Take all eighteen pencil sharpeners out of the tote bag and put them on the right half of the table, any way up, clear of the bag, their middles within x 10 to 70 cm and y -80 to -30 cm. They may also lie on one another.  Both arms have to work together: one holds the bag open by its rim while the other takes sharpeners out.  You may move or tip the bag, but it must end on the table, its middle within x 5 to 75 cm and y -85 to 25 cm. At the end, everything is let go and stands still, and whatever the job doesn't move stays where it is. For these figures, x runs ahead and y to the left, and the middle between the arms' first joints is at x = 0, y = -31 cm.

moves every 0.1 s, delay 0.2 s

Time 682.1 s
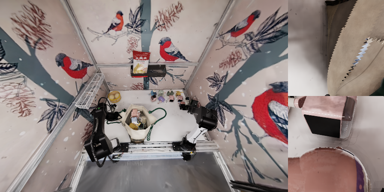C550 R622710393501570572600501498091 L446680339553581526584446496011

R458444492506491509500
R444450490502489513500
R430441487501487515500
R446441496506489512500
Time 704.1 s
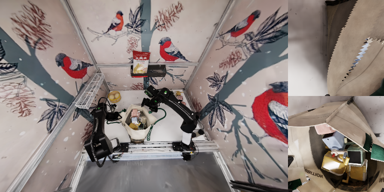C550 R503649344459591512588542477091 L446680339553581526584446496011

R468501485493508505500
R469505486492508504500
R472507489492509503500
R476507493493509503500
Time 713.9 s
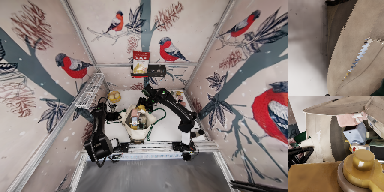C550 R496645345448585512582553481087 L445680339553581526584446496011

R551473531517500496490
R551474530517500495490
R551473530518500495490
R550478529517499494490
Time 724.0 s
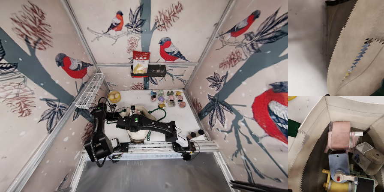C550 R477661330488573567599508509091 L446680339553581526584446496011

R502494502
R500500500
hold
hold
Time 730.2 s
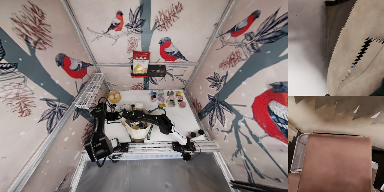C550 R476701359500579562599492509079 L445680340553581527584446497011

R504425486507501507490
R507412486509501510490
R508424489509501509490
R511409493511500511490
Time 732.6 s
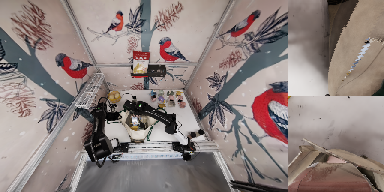C550 R480666357486578561598504517077 L446680340553580527584446493011

R536425524512499509490
R535467529504498501490
R529510531496496491490
R522536528490494486490
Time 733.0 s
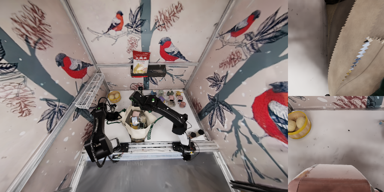C550 R490634362474561575597519518077 L445680340552581526585447497011

R515548522487491485490
R515550518485489487490
R515550515485488489490
R512552514485487491490
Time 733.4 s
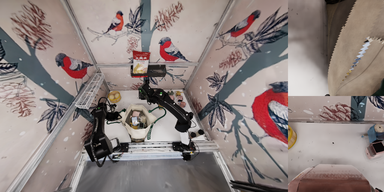C550 R503633374482562576598510515077 L445680340552581526585447497011

R508556512485487493490
R504560510485486493490
R500565508484485494490
R499566507484485495490
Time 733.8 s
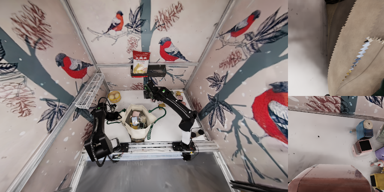C550 R513641381486569571598501519077 L445680340552581526584446497011

R499566505484485496490
R499565504485485497490
R500564503485486498490
R500563503485486499490
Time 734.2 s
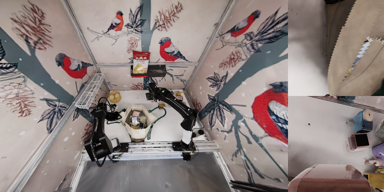C550 R518655386487576564596495526077 L445680340552581526584446497011

R501563503484486500490
R501565503484486500490
R502569502483486500490
R501574500482486500490
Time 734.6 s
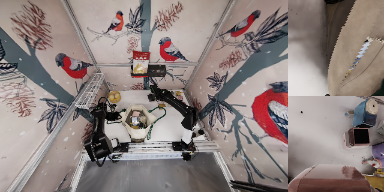C550 R523666391486580558594493533077 L445680340552581526584446497011

R500580500481486499490
R495571495483488500490
R496573494482488500490
R496575492483489501490
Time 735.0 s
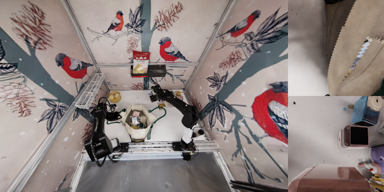C550 R528676395484583554591492540077 L445680340552581526584446497011

R497578493483489502490
R495571489483491502490
R494562486484493502490
R491557485485493503490
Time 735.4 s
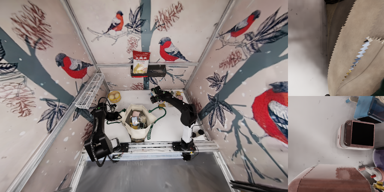C550 R531686398483585550589491546077 L445680340552581526584446497011

R492558484485494503490
R492560482485494503490
R492562480484495502490
R493560480484495502490
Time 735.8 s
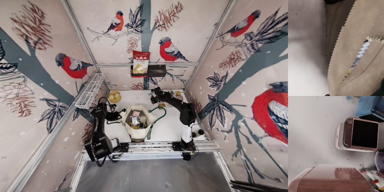C550 R531690400482585549588491547077 L445680340552581526584446497011

R493557481485496503490
R494556480485496503490
R494556480485496503490
R494555480485496502490
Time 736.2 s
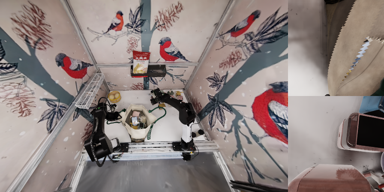C550 R531695400482585549587491548077 L445680340552581526584446497011

R494555479485496502490
R495554478484496502490
R495552478484496502490
R495549478484496502490
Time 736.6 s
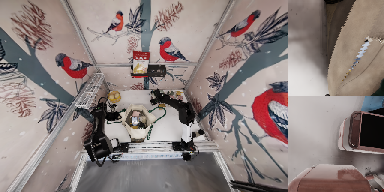C550 R530698400481585549587491548077 L445680340552581526584446497011

R496548477484496502490
R496547477484496502490
R496547477484496502490
R496542478485497502490
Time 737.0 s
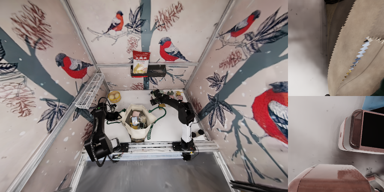C550 R530699400481585549587492549077 L445680340552581526584446497011

R496527483489497503490
R495510490494498503490
R496504493496499503490
R498504494497499501490
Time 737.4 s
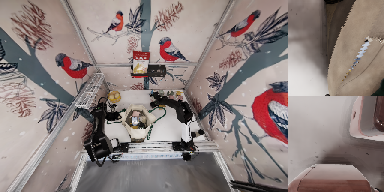C550 R530709396480590539586497551077 L445680340552581526584446497011

R500503495
R501503496
R501503496
R502503497
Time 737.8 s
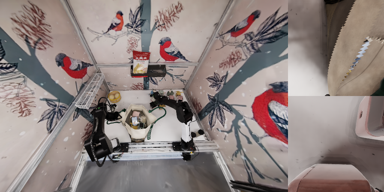C550 R529709396477590538585500552077 L445680340553581526584446497011

R502503497
R502503497
R502503497
R502503497
R502503497
R502503497
R502502498
R502502498
R501502499
R501502499
R501502499
R500498500500500500515
R499494500500500500515
R499492501500500500514
R496487506503500501500
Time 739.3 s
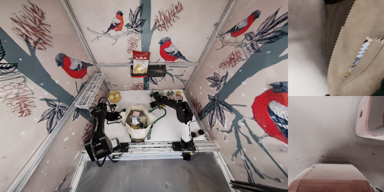C550 R530710394478591536585500552084 L445680340553581526584446497011

R496471507505500503500
R496455507506500503500
R492431502507503505500
R487408498509505507500
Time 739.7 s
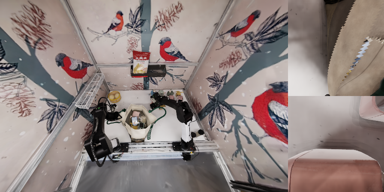C550 R532712391482594530585500552091 L445680340553581526584446497011

R486416501511504508500
R480416494511507509500
R477422486508510509500
R472418479506513510500
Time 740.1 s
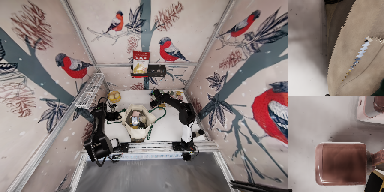C550 R530695388480593531587502550091 L445680340553581526584446497011

R478429487507510509500
R481425486508512510500
R482424483506514510500
R478416478506516512500
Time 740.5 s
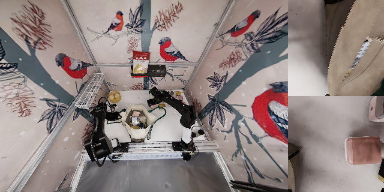C550 R521680380477592532590507544091 L445680340553581526584446497011

R481431484507512510500
R479443477504511510500
R478451471501512509500
R473454469502511509500
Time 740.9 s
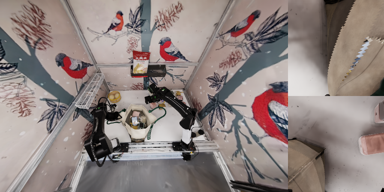C550 R514661373473589536593514535091 L445680340553581526584446497011

R469461468502509509500
R474473470500509508500
R475482474500509507500
R474486474501508507500
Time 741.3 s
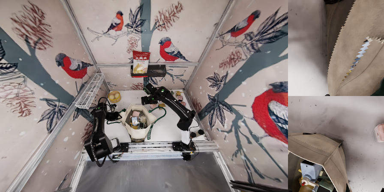C550 R506651362470588536593520529091 L445680340553581526584446497011

R472487473502506508500
R469488474502506508500
R468491476501507508500
R468494477501507508500
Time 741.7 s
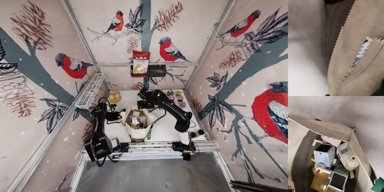C550 R497651349470590531594523524091 L445680340553581526584446497011

R471498479501507506493
R475498482501507506493
R477497488502507506500
R481495492502507506500
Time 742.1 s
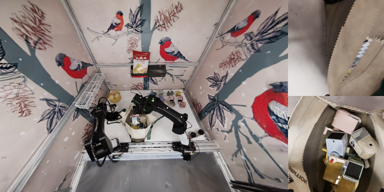C550 R489654338470591528595525521086 L445680340553581526584446497011

R483492495503506506500
R486489499504505507500
R488489500504504506500
R488489501504504506500
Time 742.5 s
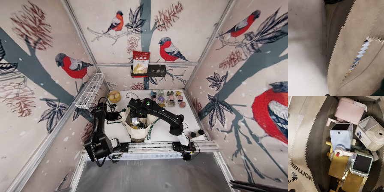C550 R484658333473593526596524516084 L445680340553581526584446497011

R488491501505503505500
R488492500505503505500
R488491500505502505500
R488492501504503505500
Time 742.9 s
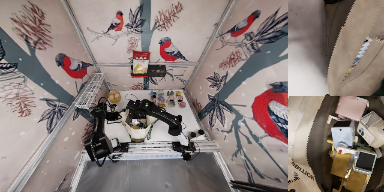C550 R483660331474593525596524514084 L445680340553581526584446497011

R489491503504502505500
R491488504505502506500
R492485505505501507500
R492484505506501507500
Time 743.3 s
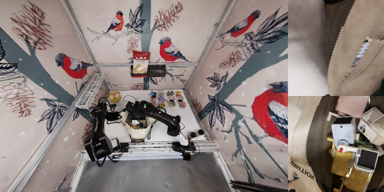C550 R482662330475594524597522512084 L445680340553581526584446497011

R492482505506501508500
R492482505506501508500
R493482505505501507500
R496482503504501506500
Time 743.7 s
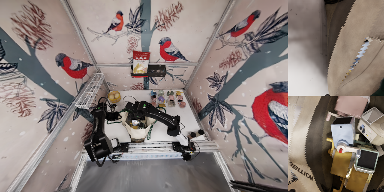C550 R481662330475594525597522512084 L445680340553581526584446497011

R498484503503501505500
R500491501502500503500
R500496500
hold
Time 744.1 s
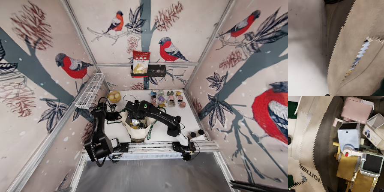C550 R480659331471591529596527512084 L445680340553581526584446497011

hold
R500504499
R500504499
R500503499
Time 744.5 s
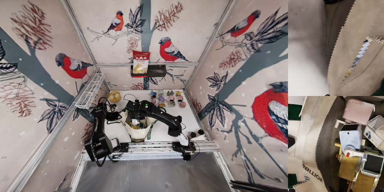C550 R480657331469590530595528512084 L445680340553581526584446497011

hold
hold
hold
R499513504499499497495
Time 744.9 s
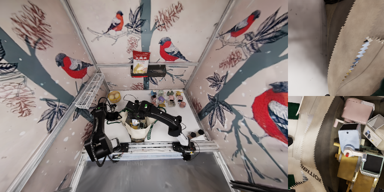C550 R480658331470591529595527512084 L445680340553581526584446497011

R497528508498499493495
R496541511497498490493
R495551513496498488500
R494562515495498485500
R495567515494499484500
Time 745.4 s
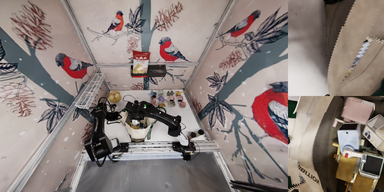C550 R479661332472592529596525514077 L445680340553581526584446497011

R496565513493499484500
R498560511493499486500
R497556509494499489500
R497556506494499490500
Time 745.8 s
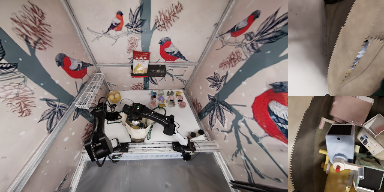C550 R477678336485596525598512514076 L445680340553581526584446497011

R495553504494499492500
R496554504494500492500
R500552504494500492500
R503547505494501492500
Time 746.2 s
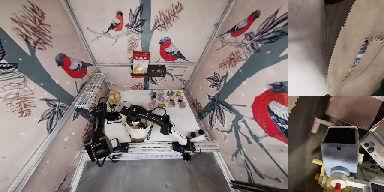C550 R475689338491597523599506515076 L445680340553581526584446497011

R504540505495501493500
R504537504495500494500
R504533503495500494500
R505532502495500494500
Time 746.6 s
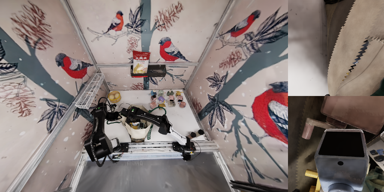C550 R475698339494598521599502515076 L445680340553581526584446497011

R505531501495501494500
R505530501495501494500
R506530501495501494500
R506530502495501494500
